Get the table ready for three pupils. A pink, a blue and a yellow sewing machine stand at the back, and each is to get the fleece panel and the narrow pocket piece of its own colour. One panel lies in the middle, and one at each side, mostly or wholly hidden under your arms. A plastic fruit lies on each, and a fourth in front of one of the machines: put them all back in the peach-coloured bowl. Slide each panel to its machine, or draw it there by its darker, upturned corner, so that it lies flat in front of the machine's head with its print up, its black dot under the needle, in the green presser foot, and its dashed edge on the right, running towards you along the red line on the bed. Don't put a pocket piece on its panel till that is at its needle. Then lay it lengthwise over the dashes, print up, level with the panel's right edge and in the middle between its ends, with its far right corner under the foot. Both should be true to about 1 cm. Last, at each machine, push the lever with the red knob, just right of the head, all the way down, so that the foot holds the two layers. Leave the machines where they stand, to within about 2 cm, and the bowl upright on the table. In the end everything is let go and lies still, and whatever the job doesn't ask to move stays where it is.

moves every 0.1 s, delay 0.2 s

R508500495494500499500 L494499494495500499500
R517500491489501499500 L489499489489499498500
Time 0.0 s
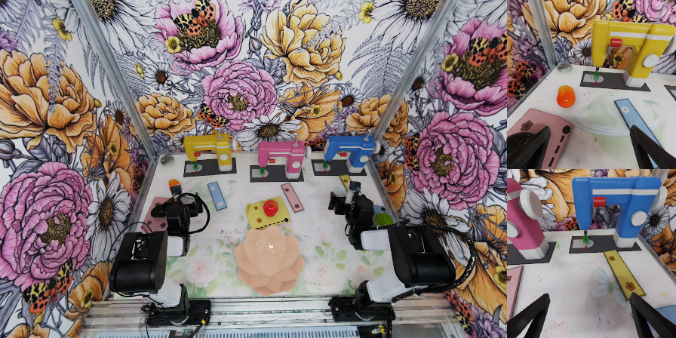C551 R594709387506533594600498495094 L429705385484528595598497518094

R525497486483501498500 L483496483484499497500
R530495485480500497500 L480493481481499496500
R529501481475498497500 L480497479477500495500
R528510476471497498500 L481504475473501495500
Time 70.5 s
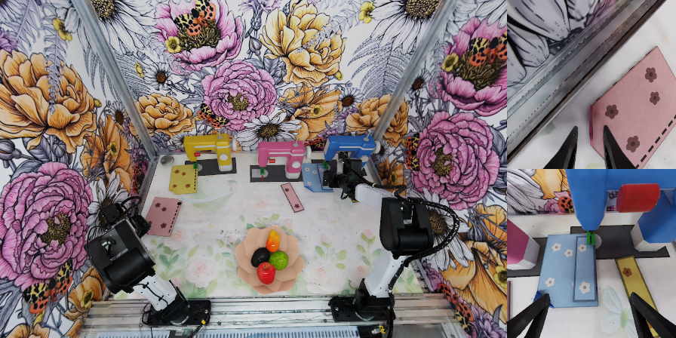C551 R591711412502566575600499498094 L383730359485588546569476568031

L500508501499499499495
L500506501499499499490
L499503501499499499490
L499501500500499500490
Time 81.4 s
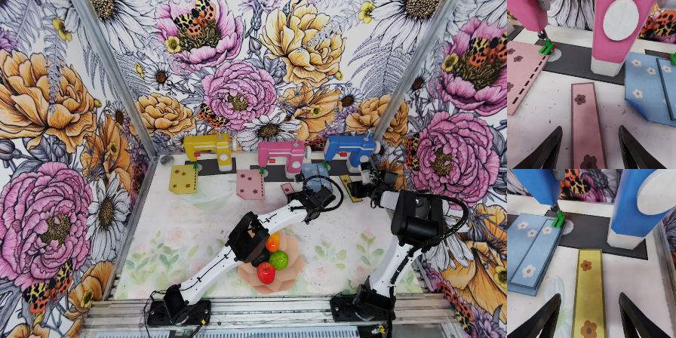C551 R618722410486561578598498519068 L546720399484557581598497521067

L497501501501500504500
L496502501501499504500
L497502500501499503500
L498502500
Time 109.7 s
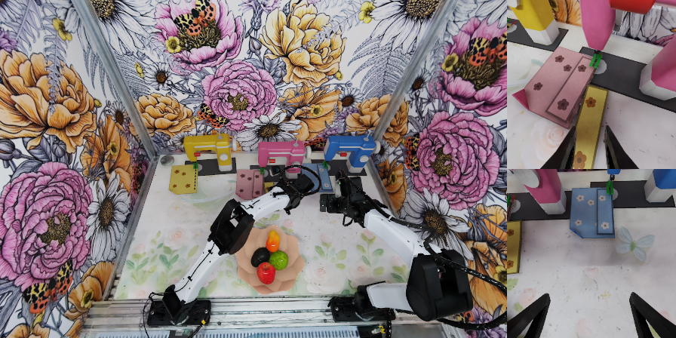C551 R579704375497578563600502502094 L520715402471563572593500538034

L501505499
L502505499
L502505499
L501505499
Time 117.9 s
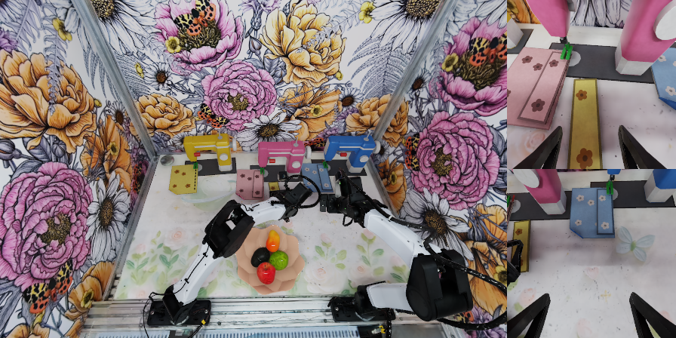C551 R579704375497578563600502502094 L529720400491562578599501511067

hold
L498510502499499500500
L495519503499498500500
L495529505500497500500
L494538507500497500500
L495540508500497500500
L496539507
L497527506
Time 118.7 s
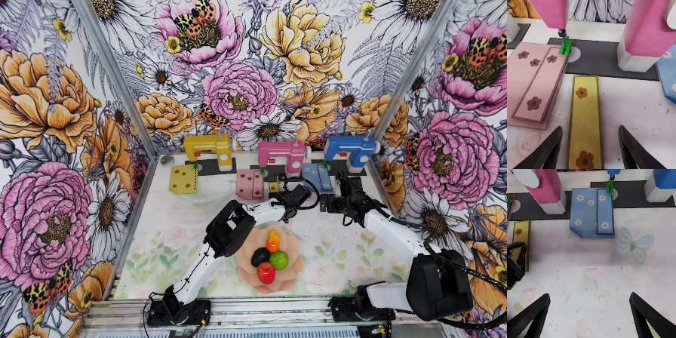C551 R579704375497578563600502502094 L528727400490562577599501512067

L499517505
L499512505
L499512504
L498513504
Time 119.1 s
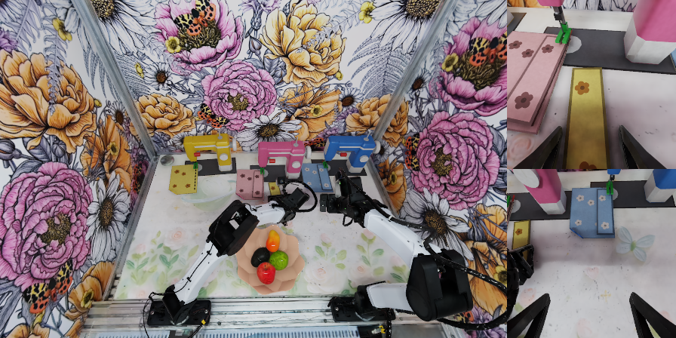C551 R579704375497578563600502502094 L527730401490562577599501512067

L497512503
L498508502
L498507501
L498507499
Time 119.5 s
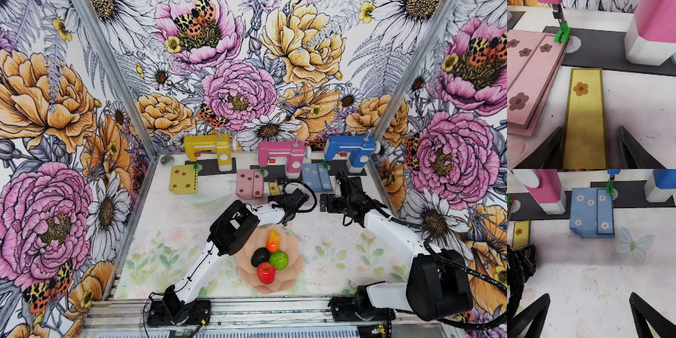C551 R579704375497578563600502502094 L528732402490561578599500514067

L498507499
L498507498498500501495
L498507498498500501495
L499507498497501501490
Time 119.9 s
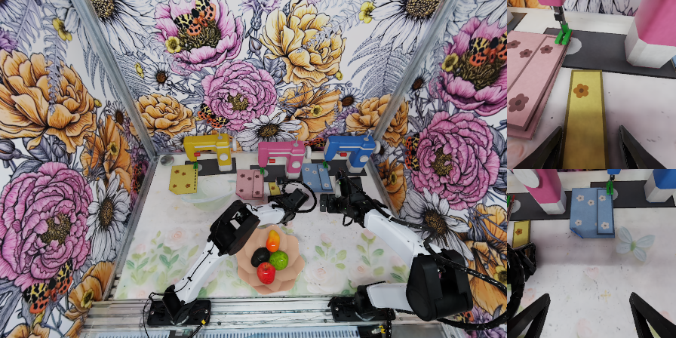C551 R579704375497578563600502502094 L527732402489560579599500514065

L500507498497501501490
L501507497497501501490
L502507497497502500490
L502506496498502500490
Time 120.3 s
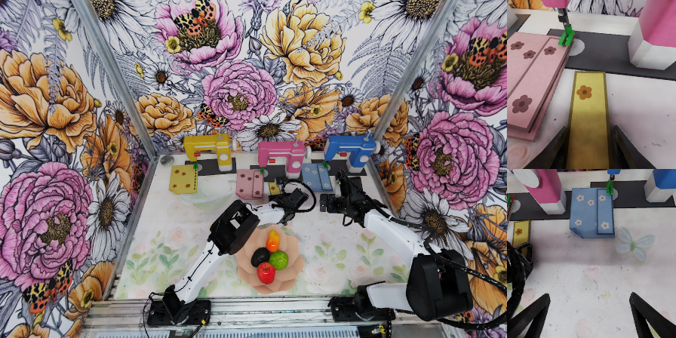C551 R579704375497578563600502502094 L526732403487560579599501516052

L503506496498502500490
L503497496498502500495
L503487496498502500495
L501475493498502500495
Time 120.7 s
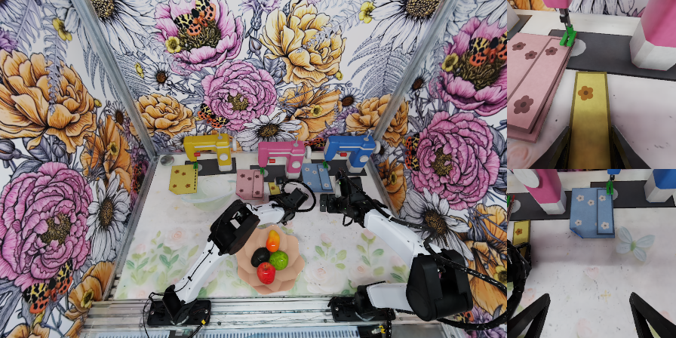C551 R579704375497578563600502502094 L526732403486560579599501516049

L499464491498502500505
L497455489
L496447489
L495444492503500499500
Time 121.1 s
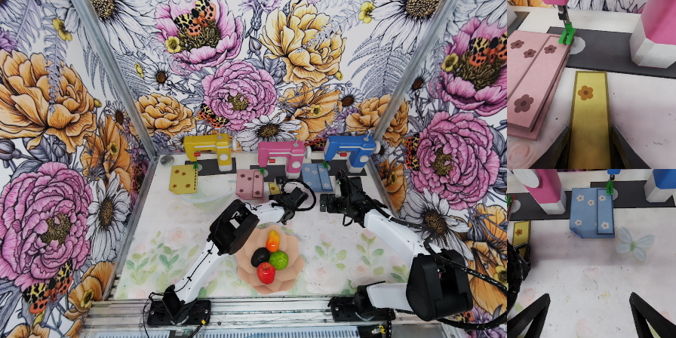C551 R579704375497578563600502502094 L526732401488564576599502514049

L496440495506499498500
L499442500508499496500
L501447502509499496500
L502451504510498496500
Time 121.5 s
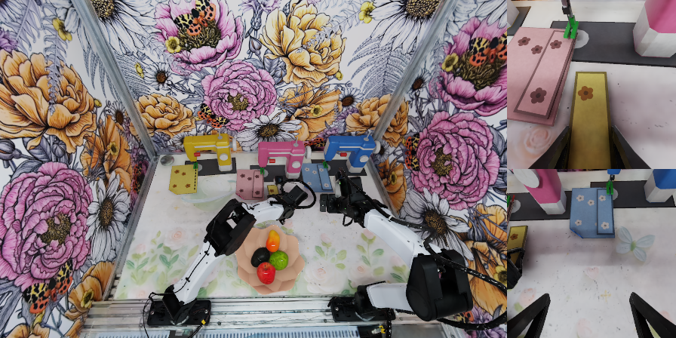C551 R579704375497578563600502502094 L524729398487568572599506513049

L502453504510498496500
L502453505511498496500
L502452506511498495500
L502454506511498495500
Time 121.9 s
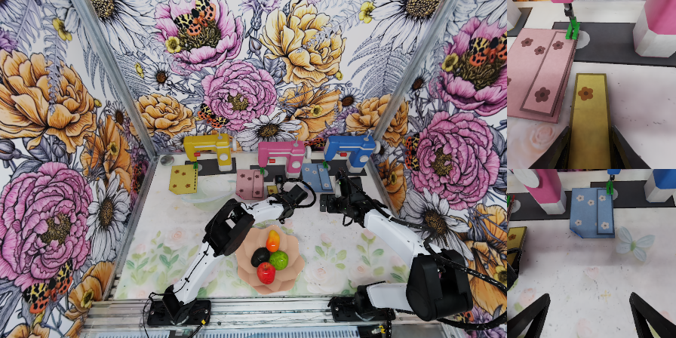C551 R579704375497578563600502502094 L524728398487569571599506512049

L503459506510498496500
L503471505507499497500
L502487502504500499500
L501498501
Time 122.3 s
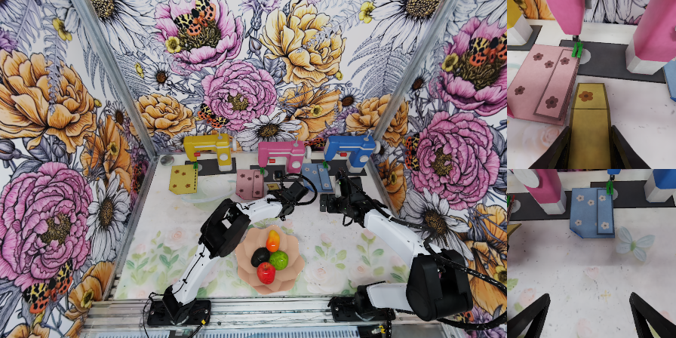C551 R579704375497578563600502502094 L524717399488563577599501515049

L501502500
L500503499
L500503499
L500503499
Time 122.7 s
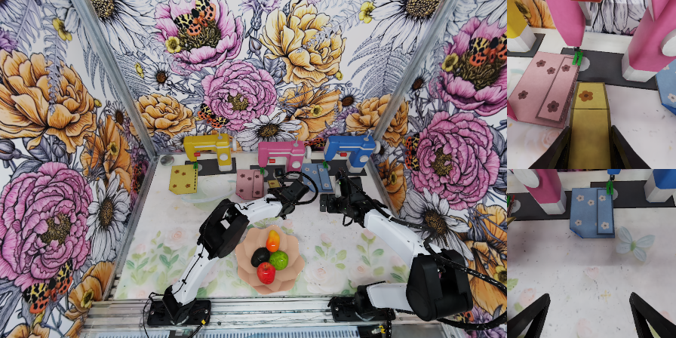C551 R579704375497578563600502502094 L524715400488562578599500515049

L500502499
L500502499
L500502499
hold
